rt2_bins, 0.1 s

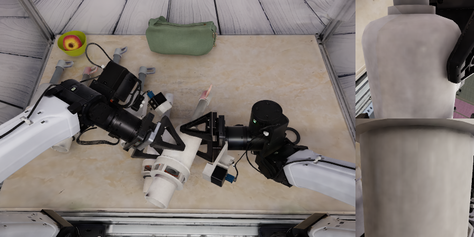R 222 -14 180, 5 99 -13, 20 12 97, 70. L 181 30 206, -31 -82 -49, -7 -49 87, 85. Camera 5 1 695, 47 2 -88, 1 -100 -1

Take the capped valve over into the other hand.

0 128 128 128 128 128 128 94 126 126 126 129 129 127 0
